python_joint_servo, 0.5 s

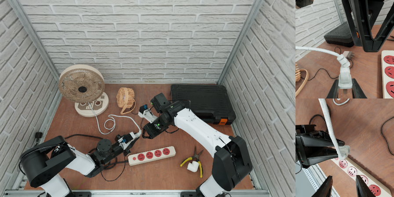R joints 33 91 75 -55 -26 -4, 254 -52 165, -1 52 -85, 65 -65 -40, 36. L joints -48 98 18 70 2 18, 263 6 119, 64 -75 -17, -76 -58 -30, 19. Camera -110 -55 881, 63 0 -78, 0 -100 0
right.servo_j([0.581, 1.588, 1.310, -0.968, -0.447, -0.066])
right.gripper.move(0.036)
left.servo_j([-0.830, 1.707, 0.314, 1.226, 0.031, 0.310])
left.gripper.move(0.019)

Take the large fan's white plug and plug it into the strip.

right.servo_j([0.590, 1.608, 1.328, -0.991, -0.451, -0.054])
left.servo_j([-0.828, 1.707, 0.315, 1.216, 0.028, 0.310])
left.gripper.move(0.000)
